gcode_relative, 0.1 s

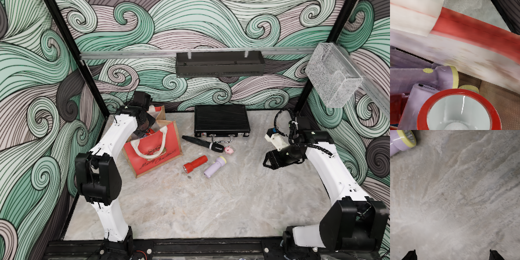R 279 -265 169, 28 29 -92, 37 -91 -18, 58. L 463 270 187, 52 15 -84, 72 -61 34, 45. Camera -161 25 879, 66 2 -75, -1 -100 -3

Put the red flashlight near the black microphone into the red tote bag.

T1 G91 G1 X0.0 Y0.0 Z0.0 A0.0 B0.0 C0.0 S58.7
T2 G91 G1 X-2.3 Y-2.2 Z-12.8 A-2.2 B0.8 C1.1 S18.1
